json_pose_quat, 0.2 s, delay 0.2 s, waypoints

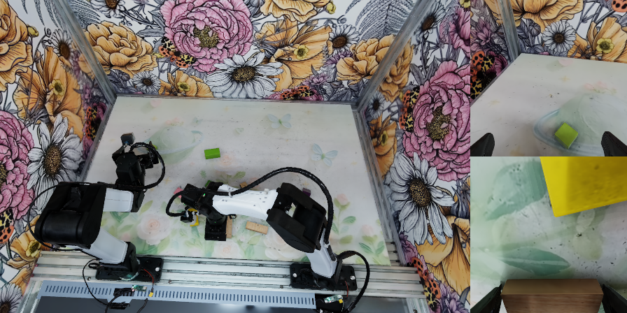R 150 35 18, -1 -2 -100, 100 0 -1, 88. L 391 341 120, 93 27 -24, 26 -96 -4, 93. Camera -106 -24 897, 52 1 -85, 4 -100 1
{"right": {"position": [0.150, 0.035, 0.018], "rotation": [0.002, 0.709, 0.705, -0.009], "gripper": 0.088}, "left": {"position": [0.391, 0.341, 0.120], "rotation": [0.099, -0.781, -0.092, -0.610], "gripper": 0.093}}

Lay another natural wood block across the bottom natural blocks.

{"right": {"position": [0.150, 0.035, 0.048], "rotation": [0.003, 0.709, 0.705, -0.007], "gripper": 0.089}, "left": {"position": [0.391, 0.341, 0.121]}}
